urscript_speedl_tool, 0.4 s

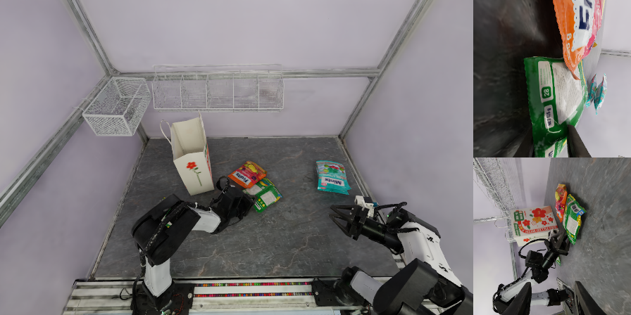R 335 622 266, -75 27 61, 17 96 -21, 45. L 71 760 380, 64 53 55, 40 -85 35, 30. Camera 792, 0 77 64, 100 0 0

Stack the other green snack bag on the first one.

speedl(in_tool([0.000, 0.000, 0.000, 0.00, 0.00, 0.00]), a=5) # right
rq_move(135) # right
speedl(in_tool([-0.009, 0.007, -0.012, 0.01, 0.00, 0.01]), a=5) # left
rq_move(255) # left
